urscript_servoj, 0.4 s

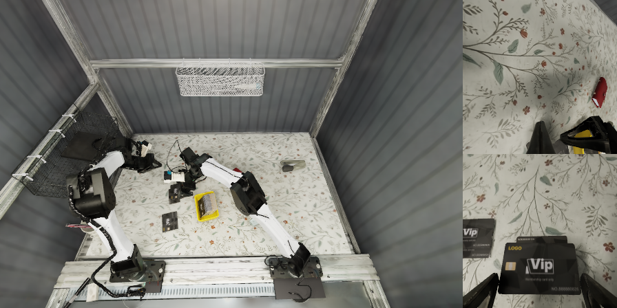R joints 46 149 132 -48 -34 -47, 336 187 57, -17 64 -74, 98 21 -5, 84. L joints 12 114 83 -39 39 -2, 450 296 99, 39 -56 -73, -2 -80 60, 0. Camera -124 -59 886, 63 -1 -78, -2 -100 -1
servoj([0.8052, 2.5943, 2.3081, -0.8367, -0.5986, -0.8202]) # right
rq_move(30) # right
servoj([0.2141, 1.9841, 1.4436, -0.6807, 0.6773, -0.0299]) # left
rq_move(255) # left

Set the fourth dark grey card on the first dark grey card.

servoj([0.8175, 2.6001, 2.2907, -0.7268, -0.6476, -0.7826]) # right
rq_move(37) # right
